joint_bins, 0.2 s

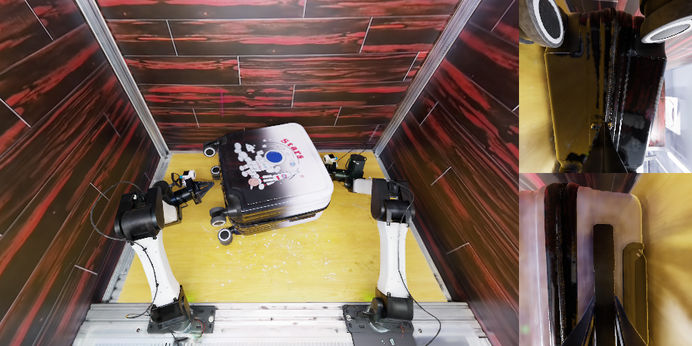R joints -6 149 97 29 -81 67, 547 -189 69, 24 97 -7, -1 -7 -100, 23. L joints 16 128 55 76 78 -94, 448 262 115, 48 -88 1, 3 2 100, 0. Camera -46 58 797, 63 0 -78, 0 -100 -1

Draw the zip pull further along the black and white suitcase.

128 128 128 128 128 128 0 128 129 128 131 129 127 1
